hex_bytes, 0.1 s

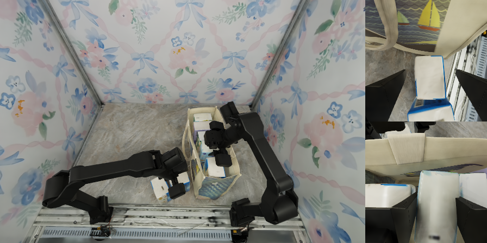R 123 602 340, -44 90 8, -5 -12 99, 41. L -6 701 261, 47 87 15, 30 1 -95, 85. Camera 867, 1 77 63, 100 -1 0

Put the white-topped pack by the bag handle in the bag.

800800800800800800FFF7DF80183A7FB7F97E001C
